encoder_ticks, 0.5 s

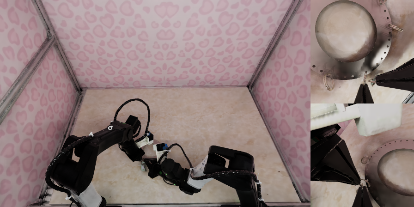R joints 66 116 38 57 14 42, 221 107 46, 57 74 -36, 50 -66 -57, 1. L joints -24 96 56 -49 19 27, 232 144 44, -12 -29 -95, -76 -59 28, 2. Camera -123 56 879, 64 1 -77, -1 -100 -1
2799,3372,2478,2699,2202,2529,1,1778,3135,2682,1489,2259,2354,2

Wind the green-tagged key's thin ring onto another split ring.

2798,3367,2476,2694,2197,2530,0,1774,3135,2682,1487,2261,2354,0
